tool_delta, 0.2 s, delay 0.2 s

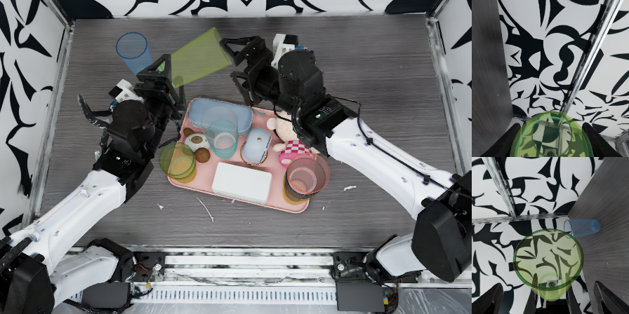R -29 587 398, -72 22 66, 16 98 -15, 89. L -156 610 391, 23 11 97, -17 -97 15, 63. Camera 873, -3 95 31, 100 3 0

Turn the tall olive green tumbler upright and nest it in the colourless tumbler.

R492500533499501500501 L500500500500500500493
